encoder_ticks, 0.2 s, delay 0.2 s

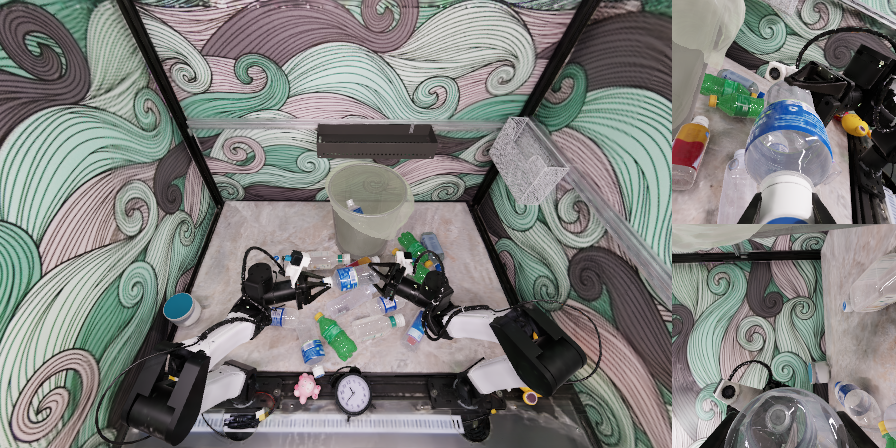R joints 29 84 20 63 -31 91, 283 -49 186, 50 86 -2, -2 -1 -100, 59. L joints -16 68 20 36 57 -15, 239 85 196, 28 -96 -11, -86 -30 41, 29. Camera -129 54 890, 65 0 -76, 0 -100 0
2381,3008,2273,2764,1698,3078,59,1869,2817,2277,2462,2692,1876,29

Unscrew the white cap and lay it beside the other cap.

2368,3007,2272,2761,1682,3077,18,1872,2820,2278,2468,2700,1145,0
